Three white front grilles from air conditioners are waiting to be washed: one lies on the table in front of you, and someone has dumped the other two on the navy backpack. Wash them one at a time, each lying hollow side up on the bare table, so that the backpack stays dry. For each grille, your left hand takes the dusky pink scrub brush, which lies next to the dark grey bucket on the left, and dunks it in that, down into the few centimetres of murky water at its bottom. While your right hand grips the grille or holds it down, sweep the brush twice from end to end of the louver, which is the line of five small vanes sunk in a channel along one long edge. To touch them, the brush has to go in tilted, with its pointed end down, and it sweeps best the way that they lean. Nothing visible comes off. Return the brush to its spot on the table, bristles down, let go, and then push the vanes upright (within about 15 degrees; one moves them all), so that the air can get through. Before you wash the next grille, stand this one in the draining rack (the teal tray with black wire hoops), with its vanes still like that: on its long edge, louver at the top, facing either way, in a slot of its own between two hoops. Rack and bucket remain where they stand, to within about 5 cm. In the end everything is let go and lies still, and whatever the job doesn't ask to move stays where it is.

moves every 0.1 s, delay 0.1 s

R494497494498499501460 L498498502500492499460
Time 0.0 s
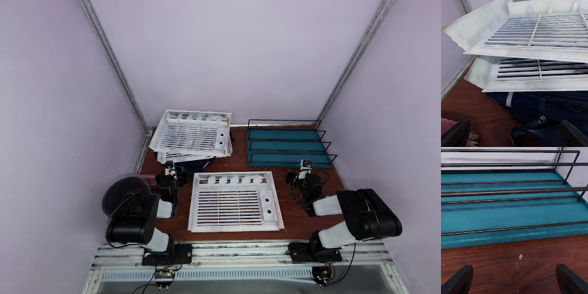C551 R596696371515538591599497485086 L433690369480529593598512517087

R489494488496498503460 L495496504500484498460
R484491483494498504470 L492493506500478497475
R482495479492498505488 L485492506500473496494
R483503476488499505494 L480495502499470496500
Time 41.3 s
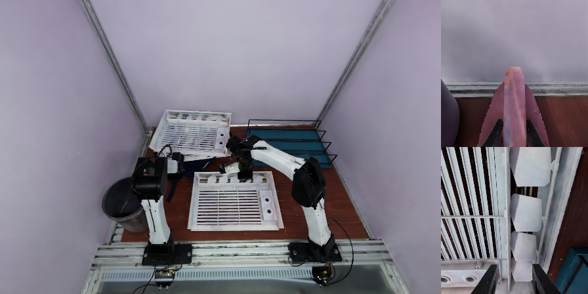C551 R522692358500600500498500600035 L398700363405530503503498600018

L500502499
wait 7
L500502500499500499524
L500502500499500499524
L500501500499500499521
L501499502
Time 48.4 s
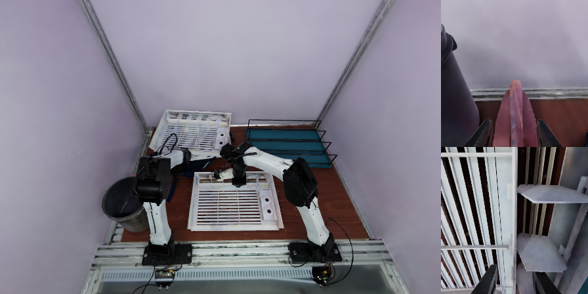C551 R517703355501600498499502600035 L406684362404528502503501600042

R514500503
R513500502
R508500502503500502495
R503500502504499502495
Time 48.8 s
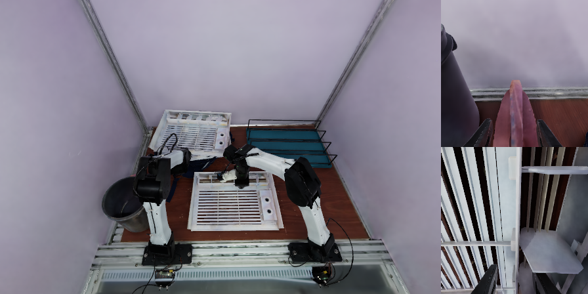C551 R520705355501600498500502600034 L406684362404528502503501600042

R501501502505499502500
R501501502506500501500
R502501502507500501500
R501500502507500501500
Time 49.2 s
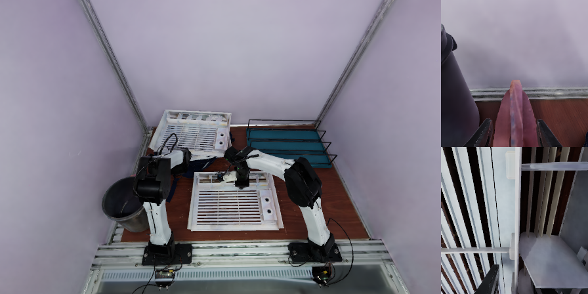C551 R520708356500600500499500600031 L406684362404528502503501600042

R501497502506500501500
R501494503505501501500
R502493503504501501500
R504493501
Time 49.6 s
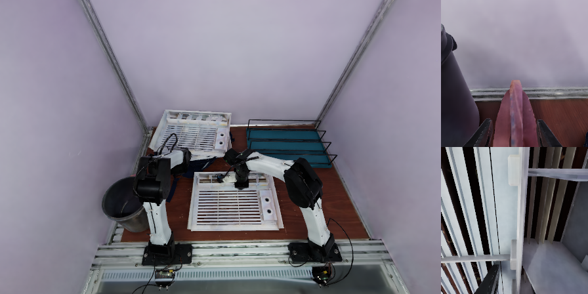C551 R519709356499600503499497600031 L406684362404528502503501600042

R504493500
R504493500
R503493501
R502496501
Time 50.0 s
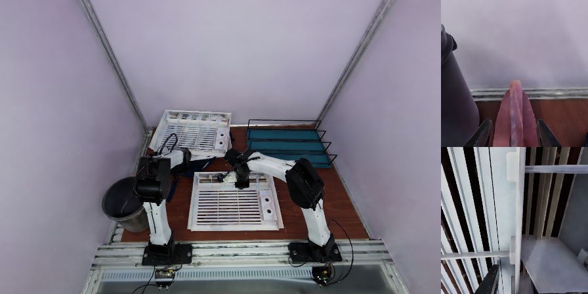C551 R520708356499600505499495600031 L406684362404528502503501600042

R502500500
R502502499
R501502500
hold
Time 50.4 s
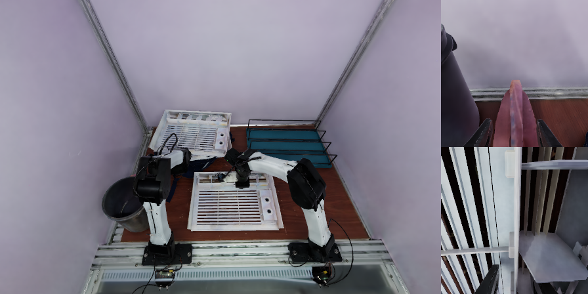C551 R520707356499600506499494600031 L406684362404528502503501600042

hold
hold
R500500501500500500469
R500500501500500500469
R500500500500500500489
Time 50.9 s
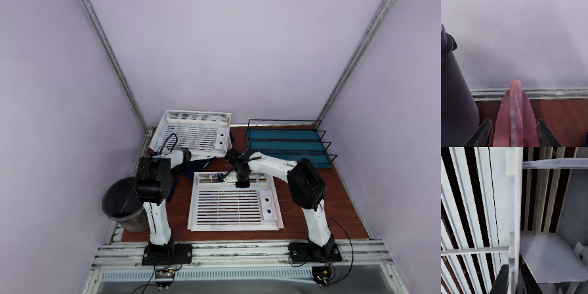C551 R520708356499600506499494600003 L406685362404528502503501600042

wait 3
R500486499498500500498
R500472499
R507459500499499499498
R513452500501499500498
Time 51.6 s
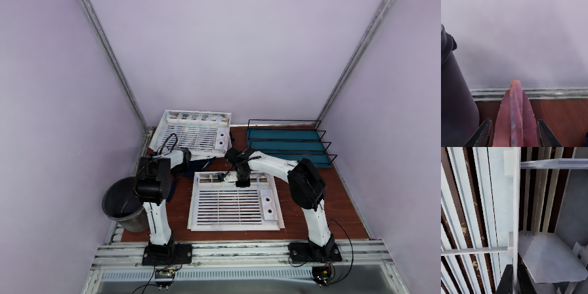C551 R521705356501600505499495600003 L406685362404528502503501600042

R528447501507498500498
R542441503512497501498
R550435507518496502498
R552435510521496502498
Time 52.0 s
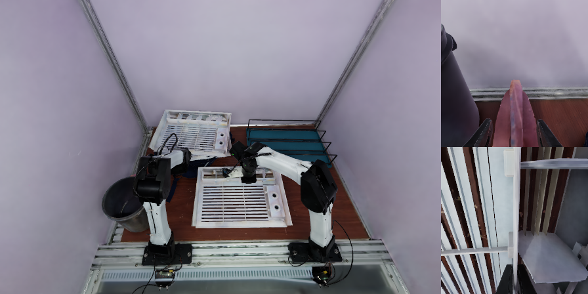C551 R532691357501599514499486599003 L406685362404528502503501600042

R548439515524496501498
R545442518526496501498
R542444521529496501498
R540444524530497501498
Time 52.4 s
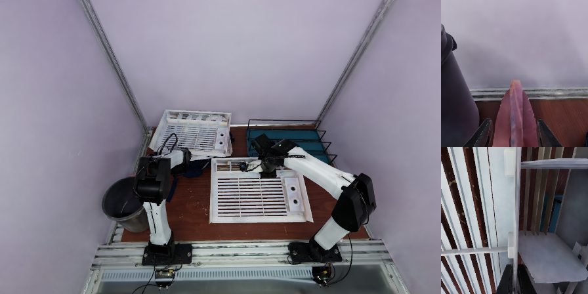C551 R547676358501595531498469595003 L406685362404528502503501600042

R538444526532497501498
R536443528533498502498
R534442529535499502498
R533440530536499502498
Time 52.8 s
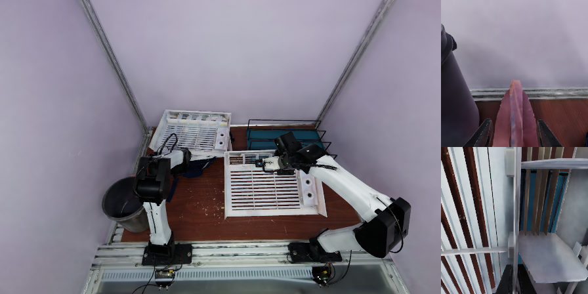C551 R561665361500586552497448586003 L406685362404528502503501600042

R532437532538499501498
R531434533539499501498
R530431533540499501498
R529427533542499502498
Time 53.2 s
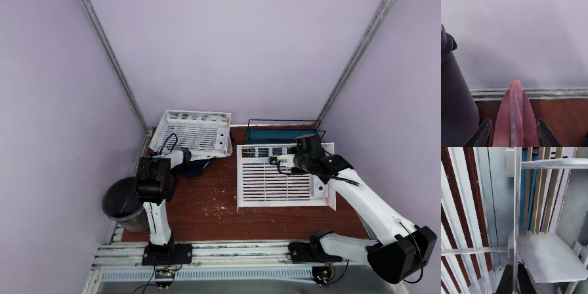C551 R576655365503570572498428570003 L406685362404528502503501600042

R516435529535498502498
R515430528537498502498
R518426528540497502498
R512432525536497503498
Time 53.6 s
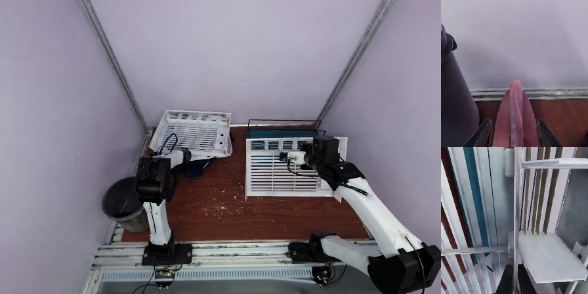C551 R584650369504558581498419558003 L406685362404528502503501600042

R519424524539499501498
R509427521535498501498
R513421521539497501498
R510426517535498501498
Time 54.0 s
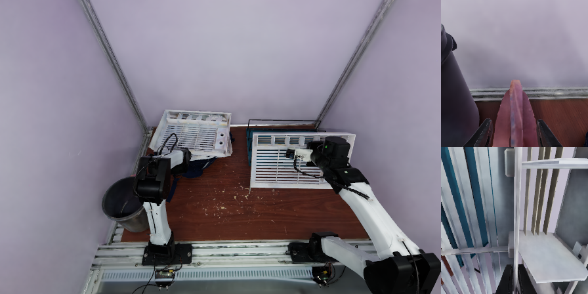C551 R590646372504546589499411546003 L406685362404528502503501600042

R516420518540498500498
R509424515536498499498
R504427512533497499498
R510420512537498498498
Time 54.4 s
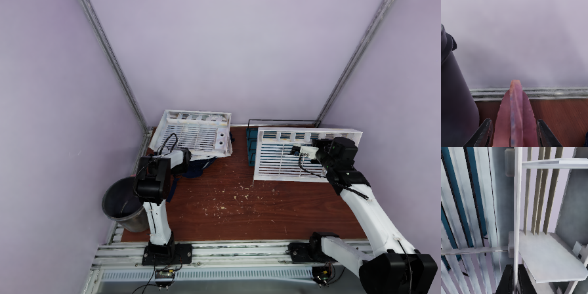C551 R596643376505535593500406535003 L406685362404528502503501600042

R508424510535498499498
R517420513540499498498
R511424511536499498498
R516420513541498497498
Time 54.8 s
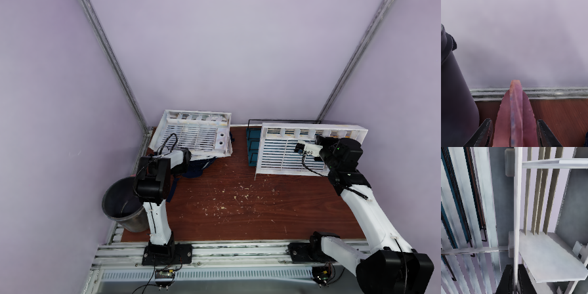C551 R599639378505525597501403525003 L406685362404528502503501600042

R509423509537498497498
R504426505534498497498
R498428501530498497498
R497430499528498497498
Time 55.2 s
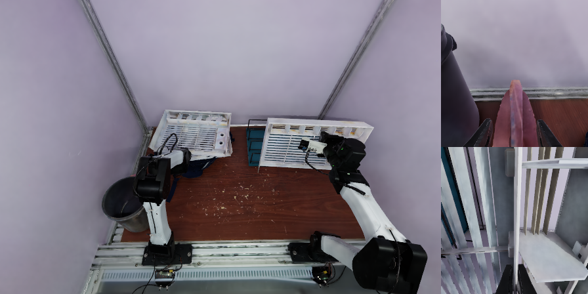C551 R604636381506515599501401515003 L406685362404528502503501600042

R497434498526498497498
R498436498525498498498
R498438497525499498498
R498441497523499498498
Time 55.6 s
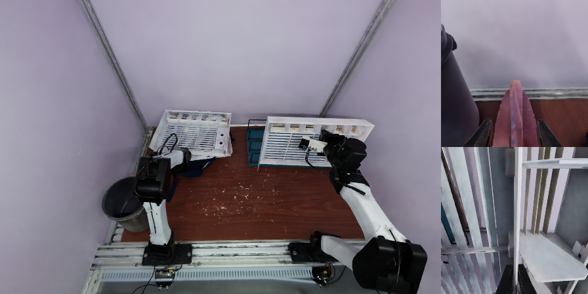C551 R603634382504511599501401511003 L406685362404528502503501600042

R499446497521500497498
R500451497519500497498
R500457496516500497498
R500465496514501497498
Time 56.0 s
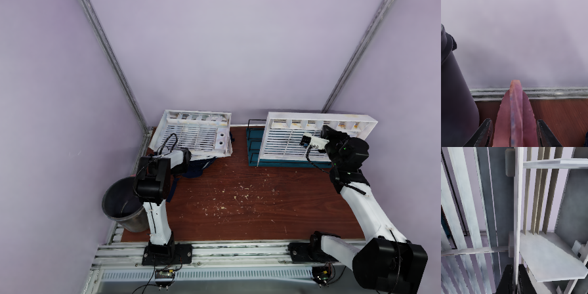C551 R603626382503501600501400501003 L406685362404528502503501600042

R500475497510501498498
R501485498507501499498
R502493500503501499498
R502499501
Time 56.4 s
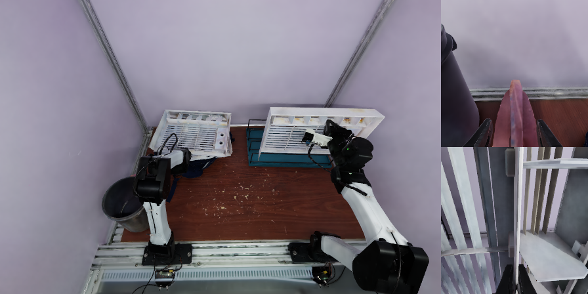C551 R602620381503492600499400492003 L406685362404528502503501600042

R501502501
R501503501
R500503501
R501503501
R501503501
R501503501
R500503501
R500503501
R500502501
R502503515
R502503529
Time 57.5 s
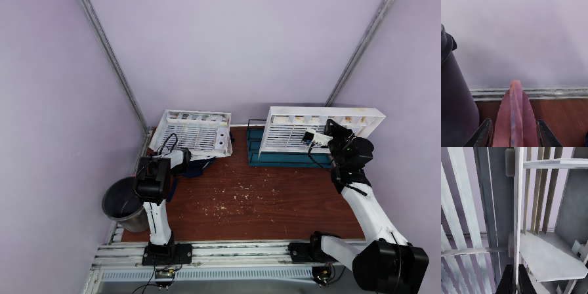C551 R603619381503492600499400492003 L406685362404528502503501600042

R503502540
R502500542
R501496540
R500491539504500499498
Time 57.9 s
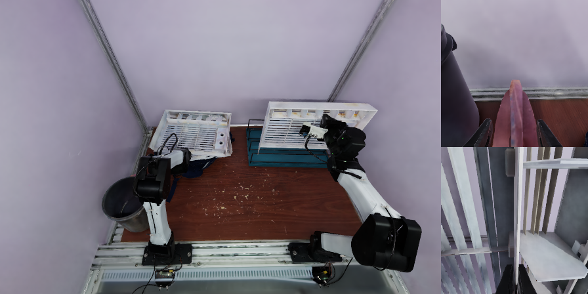C551 R604623394504496600500400496003 L406685362404528502503501600042

R500489539505500499498
R500489539505500499498
R500491540504500499498
R500493540504500499498
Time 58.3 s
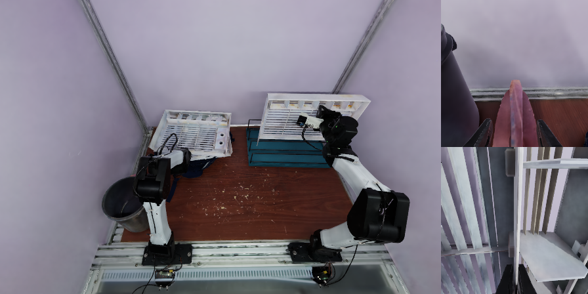C551 R605622408503494600499400494003 L406685362404528502503501600042

R499495540503500499498
R499496539
R499496540
R499496540
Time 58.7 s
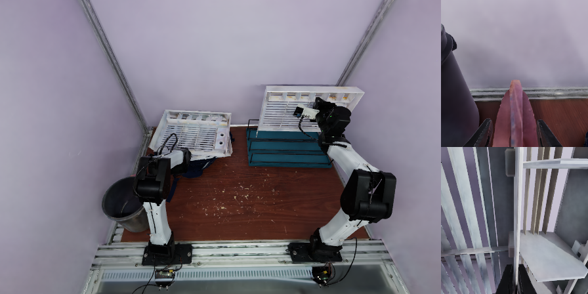C551 R605621424503492600499400492003 L406685362404528502503501600042

R499498540
R499502540
R499506540
R499509541497500500498
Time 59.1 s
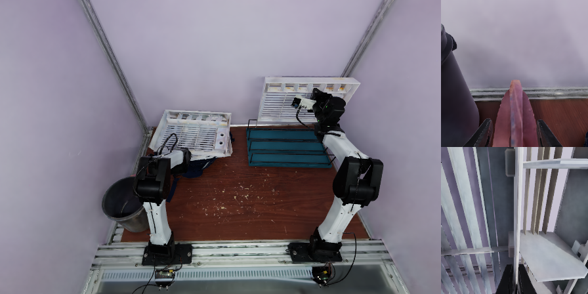C551 R606618437503488599498401488003 L406685362404528502503501600042

R499519536496500500498
R498528530496500500498
R497540518495500500498
R497545511495500500498
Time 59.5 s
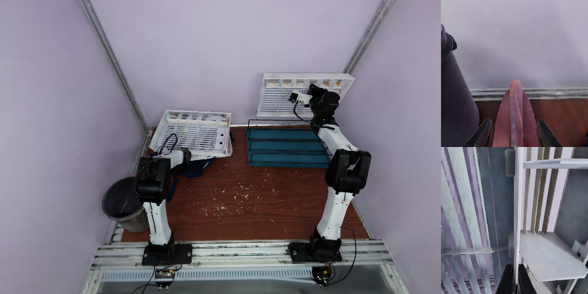C551 R607622447503488599498401488003 L406685362404528502503501600042

R496545506496500500498
R496546504
R496549506497500500498
R496550508495500500498
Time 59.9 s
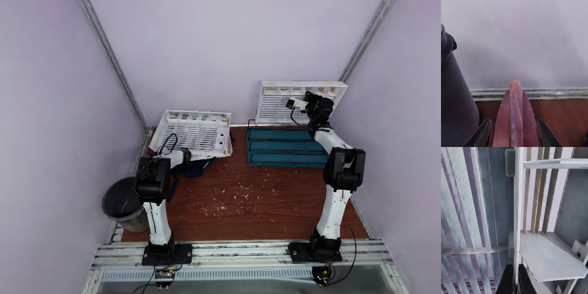C551 R607634449503492600499400492003 L406685362404528502503501600042

R496540506496500500498
R496535504496500500498
R496530503497500500498
R496528503497500500498
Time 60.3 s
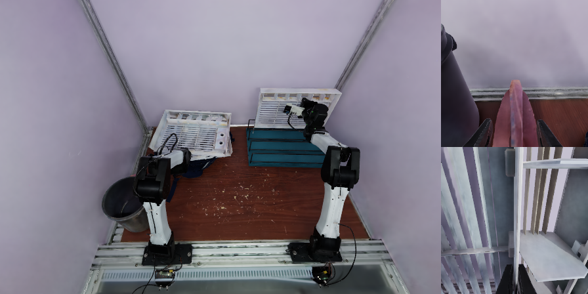C551 R607645451503496600499400496003 L406685362404528502503501600042

R495526502497499500498
R496527502496500500498
R496527502496500500498
R496528502496500500498
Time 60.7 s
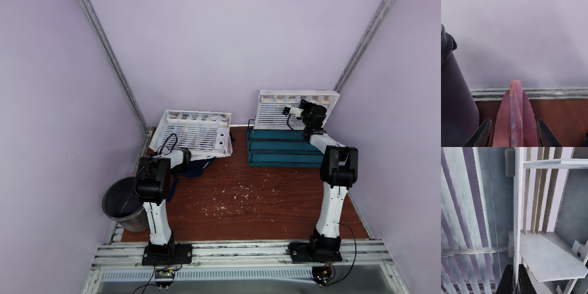C551 R607647452503497600499400497003 L406685362404528502503501600042

R496530502495500500498
R496533503495500500498
R496534503495500500498
R496533503495500500498
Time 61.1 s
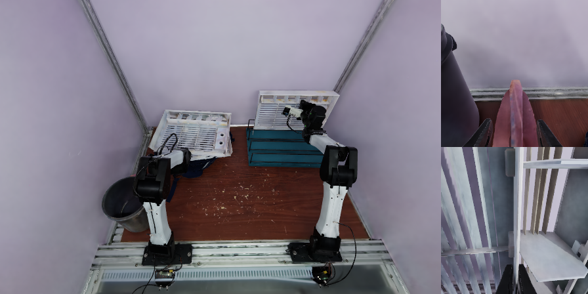C551 R607649453503498600499400498003 L406685362404528502503501600042

R496529502495500500498
R496525501496500500498
R496523501496500500498
R496522501496500500498
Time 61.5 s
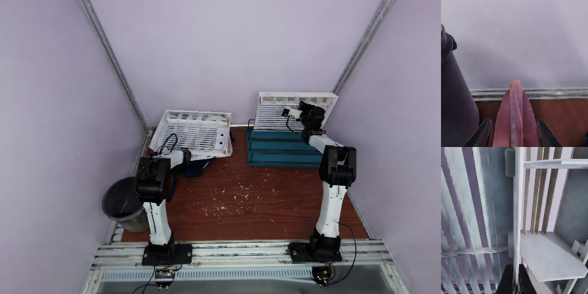C551 R607651453503499600499400499003 L406685362404528502503501600042

R496522501496500500498
R496522501496500500498
R496522501497500500498
R496520501497500500498
R497514500
R499504499
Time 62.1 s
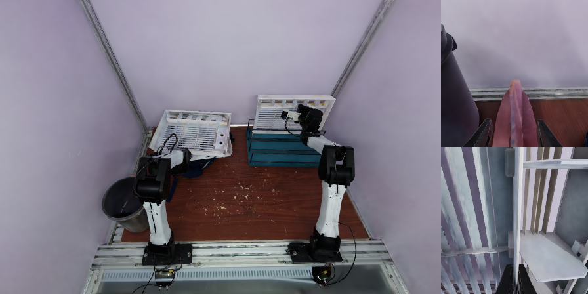C551 R606656453503501600500400501003 L406685362404528502503501600042

R499503499
R499502500
R499503500
R500503500
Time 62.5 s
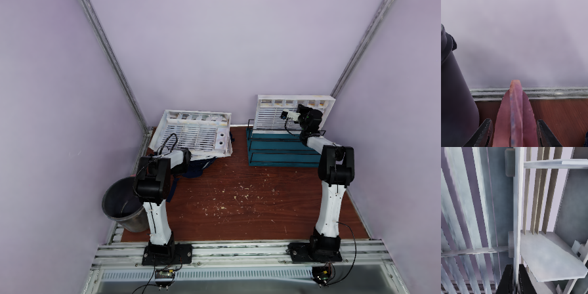C551 R606656453503501600500400501003 L406685362404528502503501600042

R500502500
R499502500
R500503500
R500503500
R499502500
R500502500
R499502500498500500532
R500502500498500500532
R500505500497500500521
R502510500495500501500
R504510500495500501500
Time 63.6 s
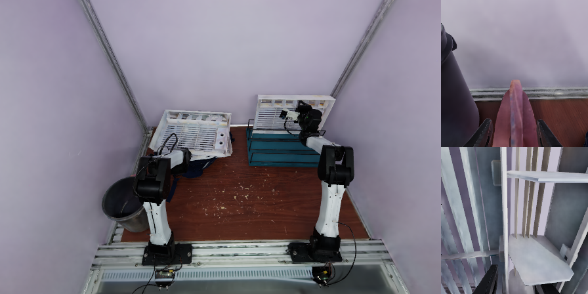C551 R605654453502497600498400498033 L406685362404528502503501600042

R504510500495500501500
R503508490496500501500
R501505481497500501500
R499502472
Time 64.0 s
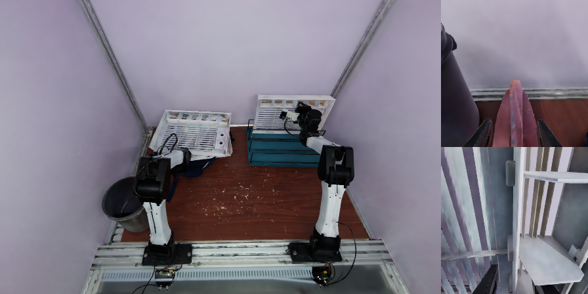C551 R605658451502503600498400503033 L406685362404528502503501600042

R499494469
R500488469503500500500
R500487471504500500500
R501490475504500500500
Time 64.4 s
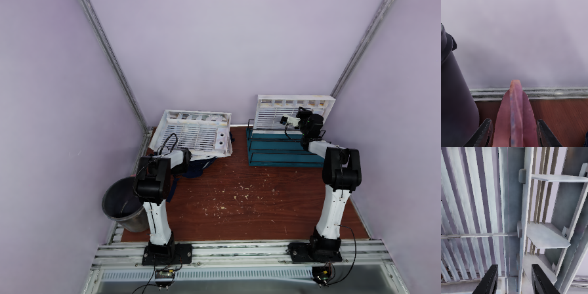C551 R604658443502505600499400505033 L406685362404528502503501600042

R502493479503500500500
R502495482
R503496484
R503496486
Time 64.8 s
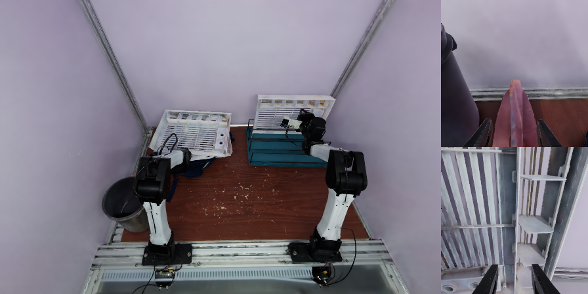C551 R603656437503504600499400504033 L406685362404528502503501600042

R503496487
R503497487
R502497487
R503497489
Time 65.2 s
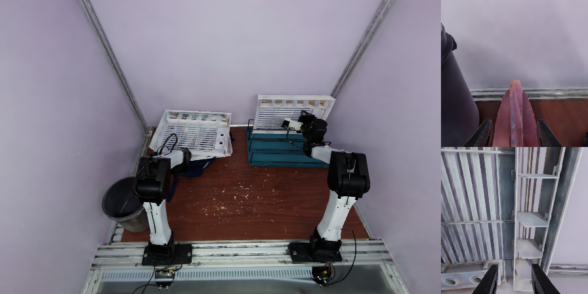C551 R603656434503504600498400504033 L406685362404528502503501600042

R503497492
R503498494
R503499495
R503500495
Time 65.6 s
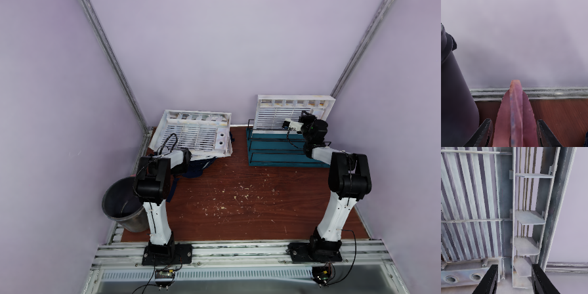C551 R604655433503503600498400503033 L406685362404528502503501600042

R502499497
R501497498
R499498499
hold
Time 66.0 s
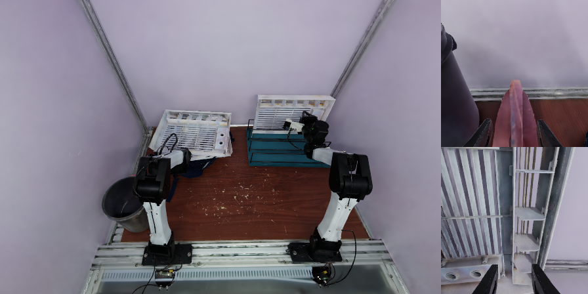C551 R605655432503502600498400502033 L406685362404528502503501600042

hold
hold
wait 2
R486501498497502508500
R472501496495504516500
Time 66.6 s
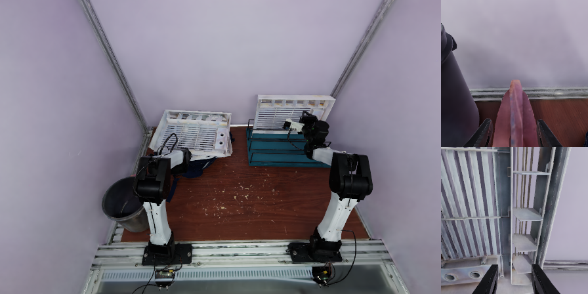C551 R604655432503502600499400502033 L406685362404528502503501600042

R461501493492507522500
R453502493491508525500
R457506492489510526500
R465511492488512526500
